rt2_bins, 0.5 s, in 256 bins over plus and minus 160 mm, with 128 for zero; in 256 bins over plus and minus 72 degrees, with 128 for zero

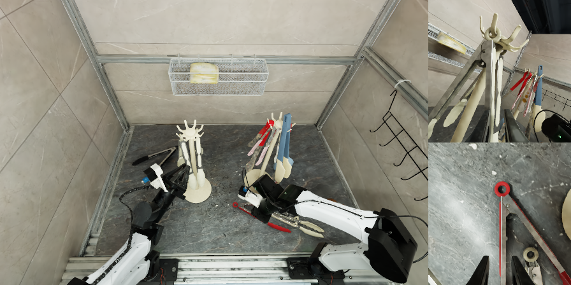R 195 -98 69, 18 28 -94, 84 -55 0, 27. L 257 170 300, 74 -55 38, -67 -63 40, 17. Camera -115 85 886, 64 -2 -77, -1 -100 1

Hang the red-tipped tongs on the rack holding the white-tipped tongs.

0 128 128 128 128 128 128 180 108 143 128 127 127 128 208
